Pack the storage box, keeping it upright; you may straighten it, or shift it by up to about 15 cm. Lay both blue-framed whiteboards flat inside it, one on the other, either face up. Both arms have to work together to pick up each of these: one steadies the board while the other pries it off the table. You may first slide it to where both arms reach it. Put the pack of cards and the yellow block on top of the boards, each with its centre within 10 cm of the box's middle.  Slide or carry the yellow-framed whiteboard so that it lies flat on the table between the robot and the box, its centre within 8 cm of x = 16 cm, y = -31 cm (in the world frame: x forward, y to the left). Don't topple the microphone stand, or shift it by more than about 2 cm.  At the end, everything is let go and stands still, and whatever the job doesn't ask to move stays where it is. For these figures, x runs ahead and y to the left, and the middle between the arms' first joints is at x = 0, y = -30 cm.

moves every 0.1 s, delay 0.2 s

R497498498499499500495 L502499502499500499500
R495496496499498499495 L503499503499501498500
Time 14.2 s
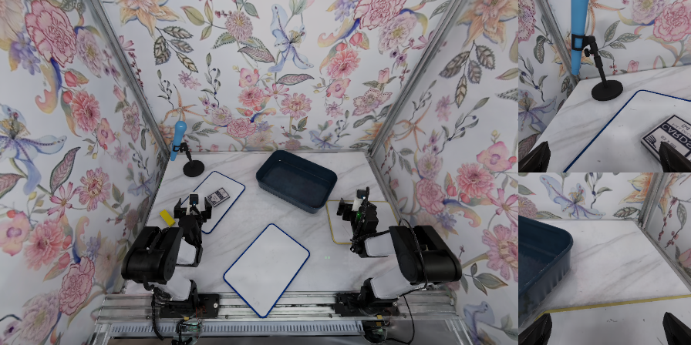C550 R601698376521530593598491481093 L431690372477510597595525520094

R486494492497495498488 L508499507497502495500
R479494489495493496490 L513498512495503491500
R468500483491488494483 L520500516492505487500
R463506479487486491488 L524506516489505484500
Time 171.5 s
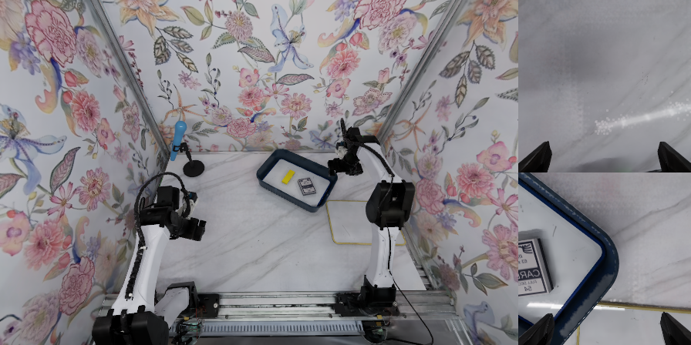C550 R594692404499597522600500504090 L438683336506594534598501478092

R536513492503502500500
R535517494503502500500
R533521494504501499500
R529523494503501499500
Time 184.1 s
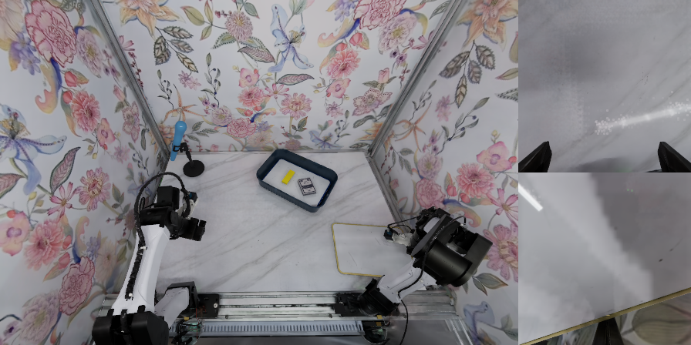C550 R654721328531595498549486586000 L438683336506594534598501478092

R472498501497488502500
R469501499496487504500
R470501499495487504500
R470501499495487504500
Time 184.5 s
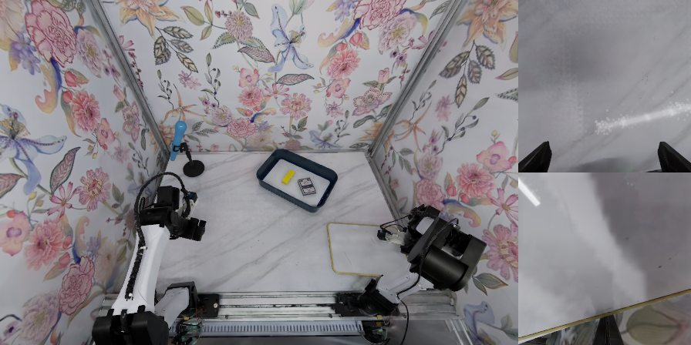C550 R648720330532595500539487591000 L438683336506594534598501478092

R469502498494486505500
R468502496494486505514
R468502496494486505506
R466502495494486506506
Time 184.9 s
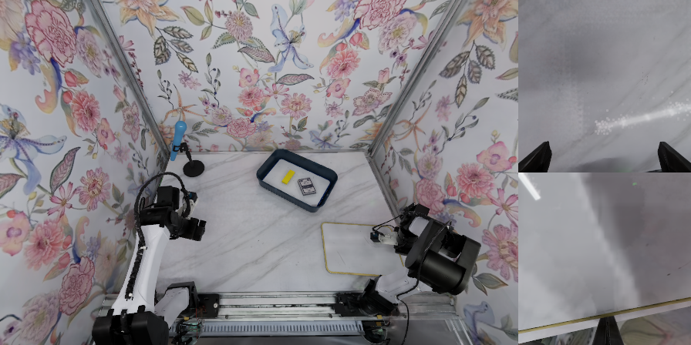C550 R642720331533595500528490596002 L438683336506594534598501478092

R466502494493487506500
R465502494494488506512
R465502494494489506510
R463502493495492506523
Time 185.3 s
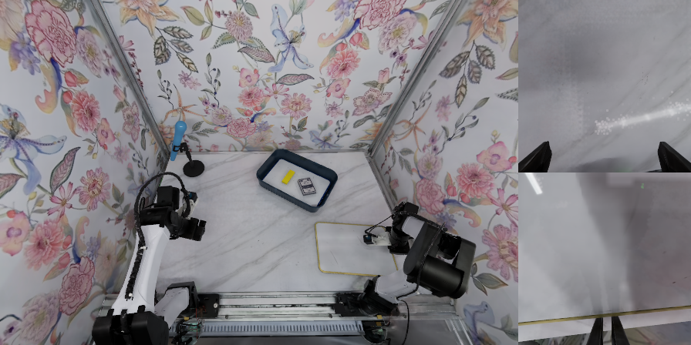C550 R634720333532595501513494599013 L438683336506594534598501478092

R463502492496495506518
R462502492496498506527
R463502491497501506519
R464502493497502506528
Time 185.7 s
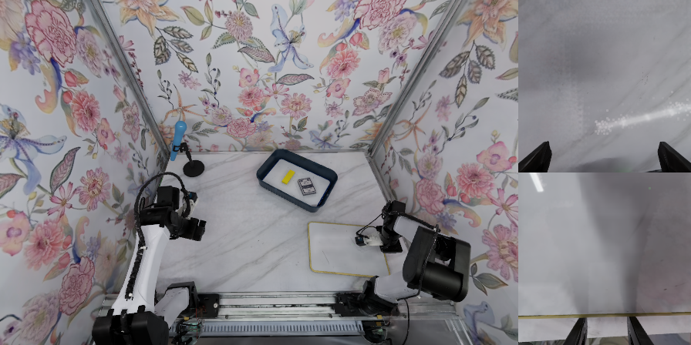C550 R625720334531595503504496600046 L438683336506594534598501478092

R464502492497502506519
R463503493497502506527
R463503492497502506517
R460503493497501506516
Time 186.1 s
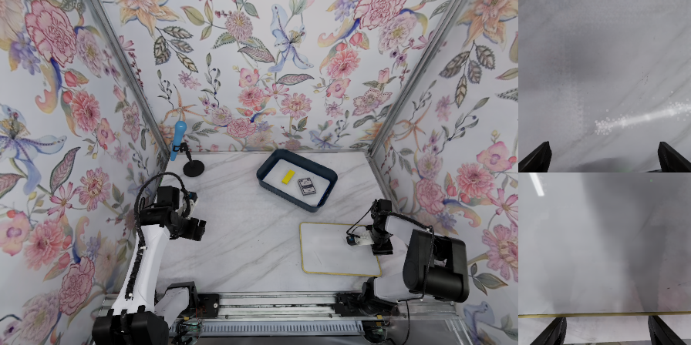C550 R617720336531595504501496600081 L438683336506594534598501478092

R457503493496501507508
R453503495497501507505
R452503496497501507500
R451503498498502507500
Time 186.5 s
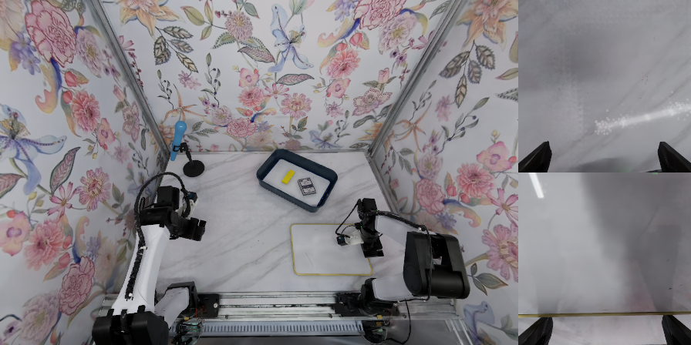C550 R607720336531595504497497600092 L438683336506594534598501478092

R451503499498502507500
R451502500499502507500
R450502501499502507500
R450502502500503508500
